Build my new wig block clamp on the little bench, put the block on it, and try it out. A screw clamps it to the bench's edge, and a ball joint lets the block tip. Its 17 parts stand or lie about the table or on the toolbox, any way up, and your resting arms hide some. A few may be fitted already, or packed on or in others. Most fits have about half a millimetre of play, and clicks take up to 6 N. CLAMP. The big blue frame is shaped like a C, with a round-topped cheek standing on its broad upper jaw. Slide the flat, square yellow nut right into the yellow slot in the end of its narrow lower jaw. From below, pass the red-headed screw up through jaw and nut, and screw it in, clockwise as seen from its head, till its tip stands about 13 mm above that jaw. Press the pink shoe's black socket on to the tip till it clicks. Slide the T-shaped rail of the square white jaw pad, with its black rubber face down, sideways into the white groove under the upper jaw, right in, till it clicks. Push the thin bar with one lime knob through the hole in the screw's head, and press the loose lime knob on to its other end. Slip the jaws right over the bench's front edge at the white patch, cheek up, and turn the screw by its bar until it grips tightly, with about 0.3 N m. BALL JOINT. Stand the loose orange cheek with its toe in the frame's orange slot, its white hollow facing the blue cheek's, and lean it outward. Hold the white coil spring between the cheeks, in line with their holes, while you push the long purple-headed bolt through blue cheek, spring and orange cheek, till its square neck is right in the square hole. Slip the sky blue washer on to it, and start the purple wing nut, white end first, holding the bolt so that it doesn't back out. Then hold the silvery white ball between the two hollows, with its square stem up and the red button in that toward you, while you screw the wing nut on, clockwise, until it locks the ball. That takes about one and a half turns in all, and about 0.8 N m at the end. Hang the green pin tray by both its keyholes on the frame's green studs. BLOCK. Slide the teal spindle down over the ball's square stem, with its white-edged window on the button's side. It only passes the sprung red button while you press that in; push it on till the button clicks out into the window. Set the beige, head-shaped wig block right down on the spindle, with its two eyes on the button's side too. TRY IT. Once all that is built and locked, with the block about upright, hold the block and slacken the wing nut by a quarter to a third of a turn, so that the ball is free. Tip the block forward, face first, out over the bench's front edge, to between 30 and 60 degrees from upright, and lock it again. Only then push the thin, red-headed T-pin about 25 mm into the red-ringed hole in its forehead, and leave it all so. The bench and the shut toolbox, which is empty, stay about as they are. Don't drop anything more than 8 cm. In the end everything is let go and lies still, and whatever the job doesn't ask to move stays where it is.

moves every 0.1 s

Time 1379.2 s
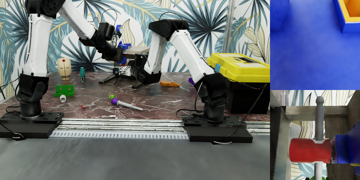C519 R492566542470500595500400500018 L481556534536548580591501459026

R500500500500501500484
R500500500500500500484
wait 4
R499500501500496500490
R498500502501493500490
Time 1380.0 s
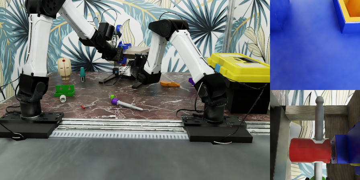C519 R492566542471500596500400500018 L481556534536548580591501459026

R499500503500491500490
R496500502500489500490
R496500502500489500490
R496501502500489500490
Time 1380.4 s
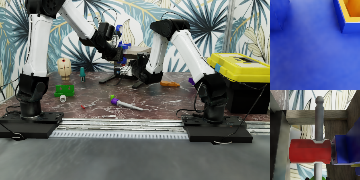C519 R492566542464500593500400500018 L481556534536548580591501459026

R496501502500489500490
R496501502500488500490
R496501502500488500490
R496501502500488500490
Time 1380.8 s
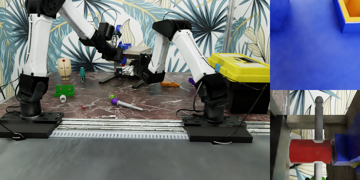C519 R492566543456500590500400500018 L481556534536548580591501459026

R496501502500488500490
R495502502499488500490
R495502502499488500490
R495502502499488500490
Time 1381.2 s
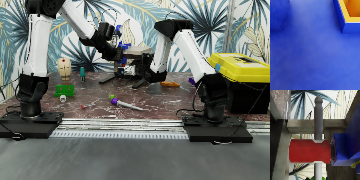C519 R492566543450500587500400500017 L481556534536548580591501459026

R495502502499488500490
R495502503499487500490
R495502503500487500490
R495502503500487500490
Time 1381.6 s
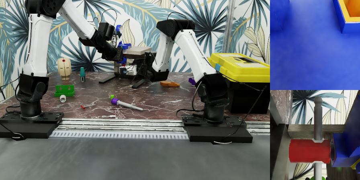C519 R492566544442501581499400501017 L481556534536548580591500459026

R495502503500487501490
R494502503500487501490
R494503503500487501490
R494503503501487501490
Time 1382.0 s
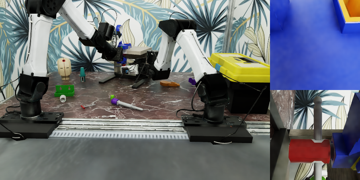C519 R491566545435502576499400502018 L481556534536548580591501459026

R494503503501487501490
R494503503501487501490
R494503503501487501490
R494503503501487502490
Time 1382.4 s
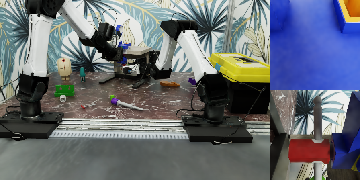C519 R491566545428502570499400502018 L481556534536548580591501459026

R494503503501487502490
R494503502501487501490
R495503503501488501490
R495502504501488501490
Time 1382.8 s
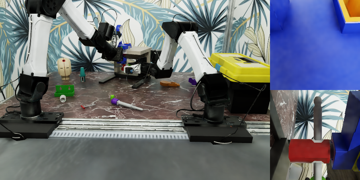C519 R490566546422502563499400502018 L481556534536548580591501459026

R495501505501489502490
R496501506501490502490
R497501505501492502490
R497501505501495502490
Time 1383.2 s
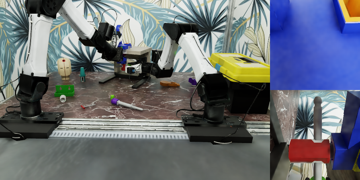C519 R490566546418502557499400502018 L481556534536548580591501459026

R498501504501497501490
R498501504501498501490
R499501505
R499501505
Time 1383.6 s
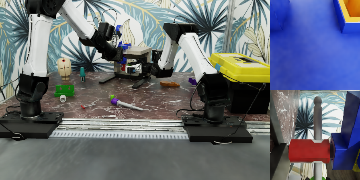C519 R489566547417501555499400501018 L481556534536548580591501459026

R499501504
R500501504
R501501504
R501501504
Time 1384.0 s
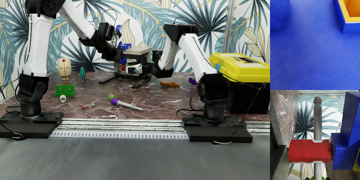C519 R489566547415500553500400501018 L480556534536548580591501459026

R501501503
R501501503
R502501503
R502501503
R501501503
R501501503
R502501503
R500502502500499500490
R498502501499495499490
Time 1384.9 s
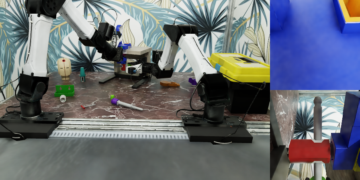C519 R489566547415500553501400501018 L480556534536548580591501459026

R498502501499493499490
R498503501498492499490
R498503501498492499490
R498503501497492499490
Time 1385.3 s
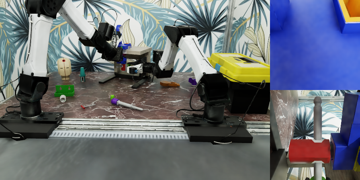C519 R489566547412499547501400500018 L480556534536548580591501459026

R498503501497492498490
R498502502497493498490
R498502503498493498490
R499501504498494499490
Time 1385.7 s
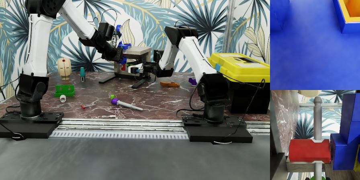C519 R488566548409499541501400500018 L480556534536548580591501459026

R499501503498496499490
R500501503
R500501503
R500501503
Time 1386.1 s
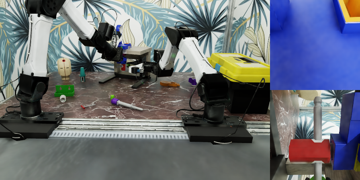C519 R488566548407499537501400500018 L480556534536548580591501459026

R500501503
R501501503
R500501503
R501501503
R501501503
R500501503
R500501503
R501501503
R501501503
R500501503 L500499500500500499520
R500501503 L500499500500500499520
R500501503 L500499500500500500518
R501501503 L498504498
